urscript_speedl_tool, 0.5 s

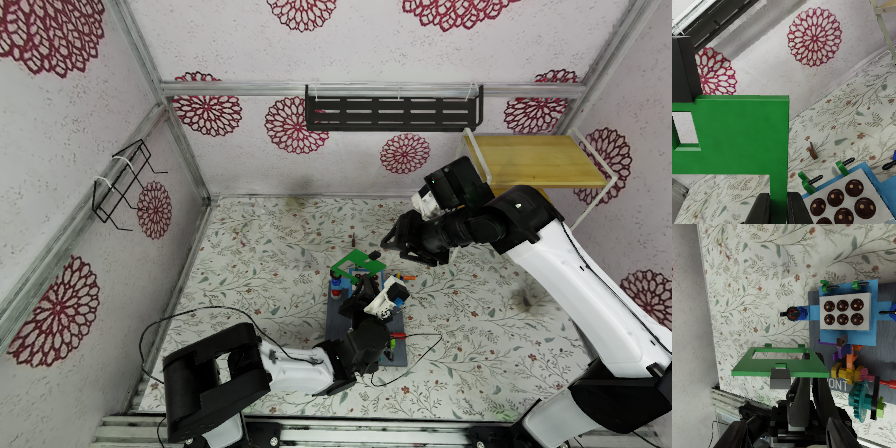R 114 504 363, -54 79 29, 80 59 -9, 48. L 65 631 363, 10 5 99, 80 58 -11, 8. Camera 833, -1 76 65, 100 1 0

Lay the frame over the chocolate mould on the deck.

speedl(in_tool([0.000, 0.000, -0.001, 0.00, 0.01, 0.00]), a=5) # right
rq_move(124) # right
speedl(in_tool([0.000, 0.012, 0.005, 0.00, 0.03, 0.06]), a=5) # left
rq_move(255) # left
